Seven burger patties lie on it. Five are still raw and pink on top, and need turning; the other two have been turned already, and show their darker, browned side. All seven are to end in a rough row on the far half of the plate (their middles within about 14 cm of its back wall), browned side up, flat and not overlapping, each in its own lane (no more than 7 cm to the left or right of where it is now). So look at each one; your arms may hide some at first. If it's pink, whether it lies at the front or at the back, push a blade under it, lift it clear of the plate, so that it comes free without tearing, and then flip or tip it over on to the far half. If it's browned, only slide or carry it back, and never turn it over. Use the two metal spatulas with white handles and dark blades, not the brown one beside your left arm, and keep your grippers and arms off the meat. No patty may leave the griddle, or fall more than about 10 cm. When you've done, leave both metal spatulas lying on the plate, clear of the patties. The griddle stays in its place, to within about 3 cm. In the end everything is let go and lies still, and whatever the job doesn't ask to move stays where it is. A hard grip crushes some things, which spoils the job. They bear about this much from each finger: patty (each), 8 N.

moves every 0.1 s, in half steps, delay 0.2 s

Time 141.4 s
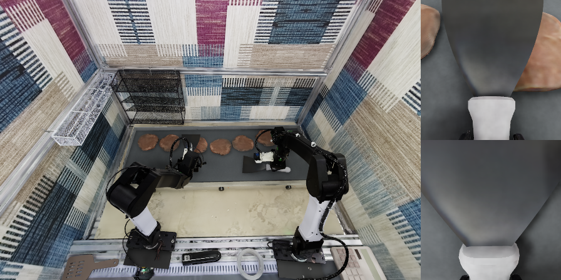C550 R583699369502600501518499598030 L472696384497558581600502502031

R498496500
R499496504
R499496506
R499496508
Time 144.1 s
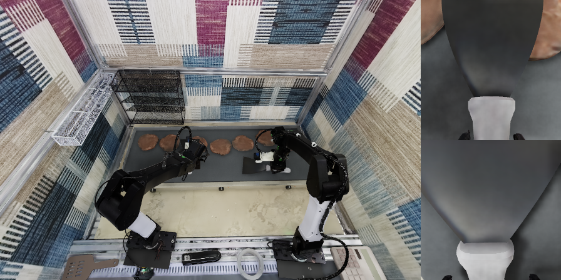C550 R583698369502600500519499598054 L473686373491580560600507507031

L533486441475494501490
L529496440471492505490
L532500437466494508490
L547490436464494506490
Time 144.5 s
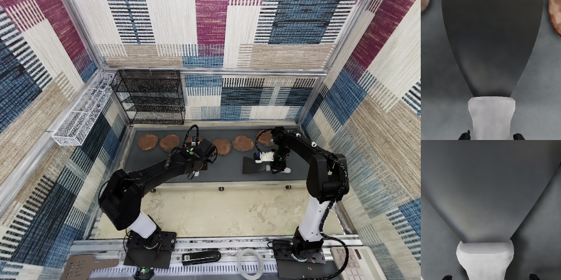C550 R583698369502600500519499598054 L482679366493585553600505507031

L535494442471496505490
L530494438470494507490
L528496436468494508490
L540490436466496510490
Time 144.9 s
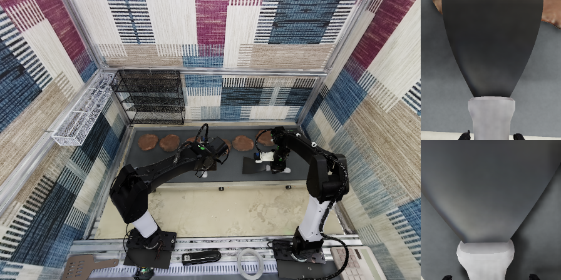C550 R583698369502600500519500598054 L492675361494589545600504505031

R502482498 L553486443471498505490
R502462500 L554486453475498503490
R500446500 L552488461479498504490
R501454496 L533496467481498505490
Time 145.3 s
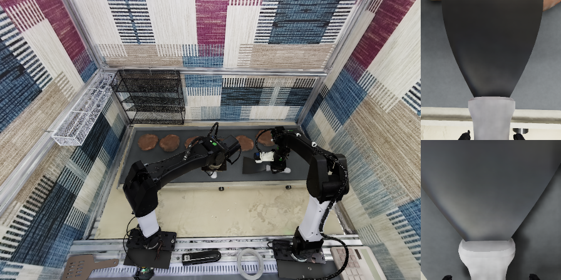C550 R583697369502600500519500598054 L503670356496593537600503504031

R507446487 L537504478487500502490
R512432482 L543508488494500497490
R511436486 L538510491
R522434482 L530524491496500497490
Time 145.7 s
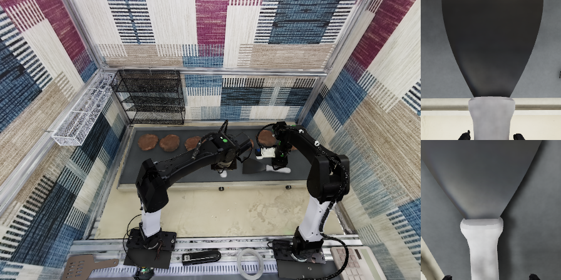C550 R583690370502600500519500598054 L513666355501594534600499502031

R529442473 L516536491496498497490
R532448471 L509542494
R522462478 L502542488493498503490
R518468481 L493542482493498507490
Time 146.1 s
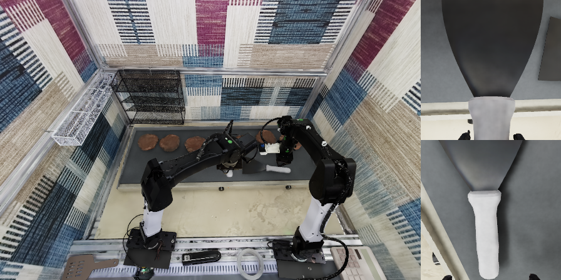C550 R586680369502600501520499598054 L519667356505593536600494501031

R517474483 L486544479490498510490
R521476486 L477550473487498514490
R521476486 L474544475487498514490
R517476487 L476542475487498514490
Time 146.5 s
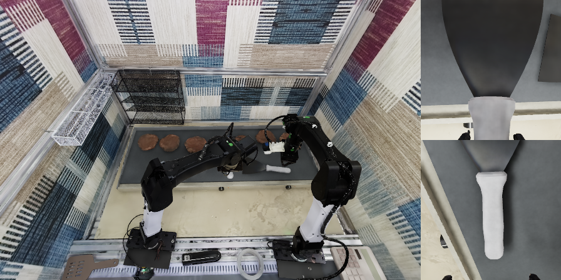C550 R589676367502600499520500598054 L520670355505593536600494501031

R514476488 L476538475490498512490
R512478490 L476538475490498512490
R514478490 L474540475487498514490
R512482492 L476532477490498512490
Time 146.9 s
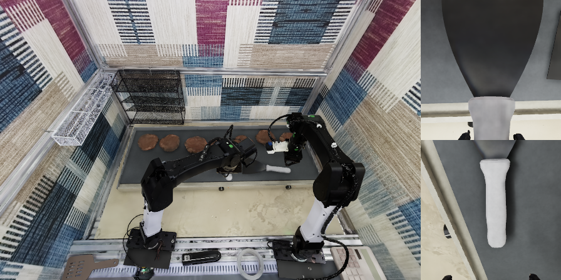C550 R591673365502600499520501598054 L518673354503594535600497501031

R507486493 L480526478490498510490
R505490495 L479526480490498510490
R503492496 L479524480490498510490
R503492496 L479524480490498510490
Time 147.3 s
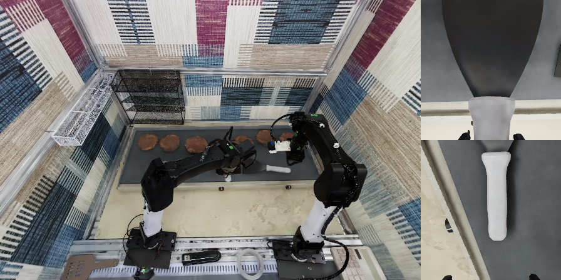C550 R593672365502600499520501598054 L518674354502594534600498501031

R503492496 L479524480490498510490
R502494498 L481522480492498509490
R502496498 L486516485493498507490
L492508490495500505490
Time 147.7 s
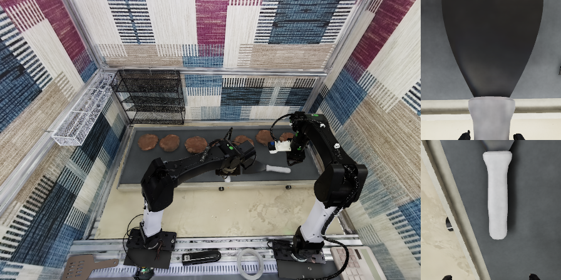C550 R593671364502600499519500598054 L517676353500595532600500501031

L496502497
hold
hold
hold
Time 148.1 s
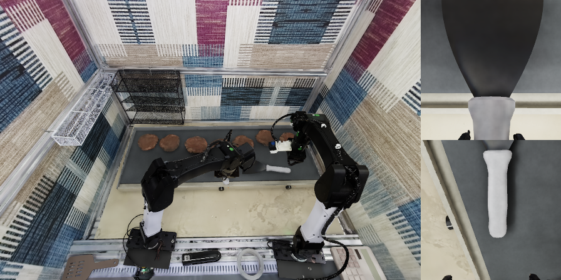C550 R593670364502600500519500598054 L515677351497595530600502502031

hold
hold
hold
L502496502
L502496502
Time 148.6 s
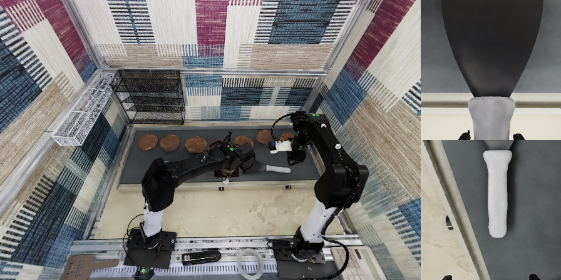C550 R593670364502600500519500598054 L515678351497596529600503502031

L502496502
L502496502
L502496502
L502496502
L502496502
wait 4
L505514505503506496490
L510528510503512494490
L503542507500510498490
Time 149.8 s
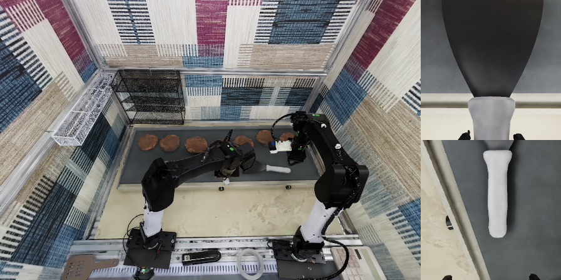C550 R593670364502600500519500598054 L515677351497595530600502502031

L494546501498508502490
L488538500
L486534499497502504490
L491526515498498502490
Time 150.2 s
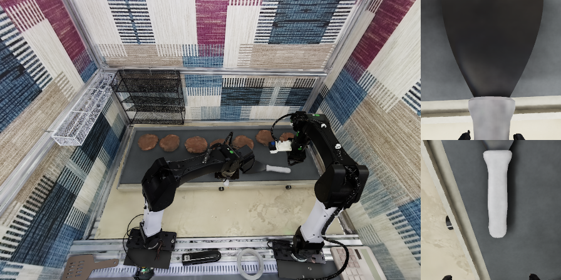C550 R593670364502600500519500598054 L516682352499595530600502497031

L496522534498492500490
L500524557500488498490
L505524580502484498490
L501524584500492502490
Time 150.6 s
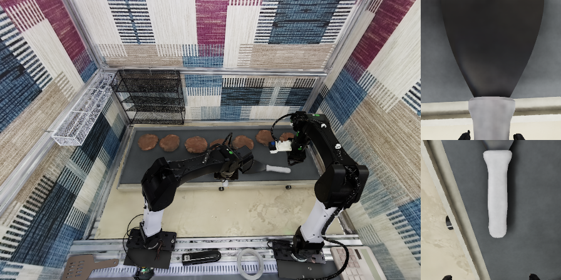C550 R593670364502600500519500598054 L516683353499596529600502498031

L497516579497502506490
L483506580495508507490
L472500584492510509490
L472492584495506505490
